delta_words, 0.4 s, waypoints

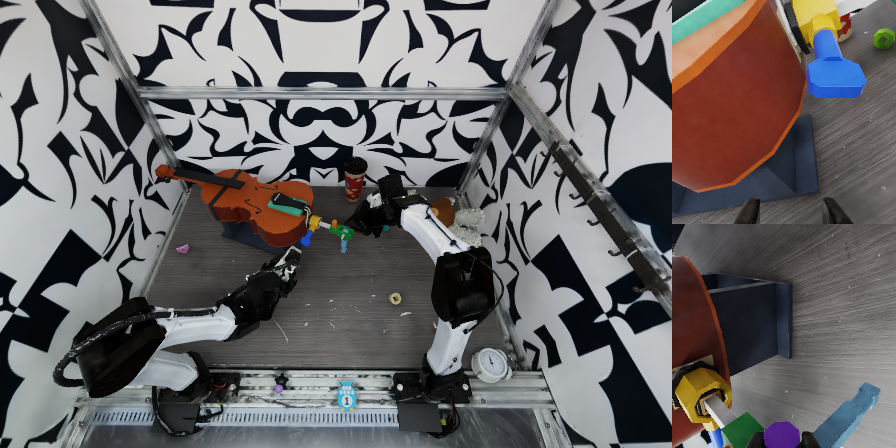R 53 718 555, -67 69 27, 64 73 -25, 15. L -137 751 450, 18 27 95, 84 45 -29, 30. Camera 897, 1 79 61, 100 -1 0

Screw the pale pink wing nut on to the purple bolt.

R close 15 L left 112 up 1 near 1 tipnear 18 ccw 1 tipleft 26 open 1
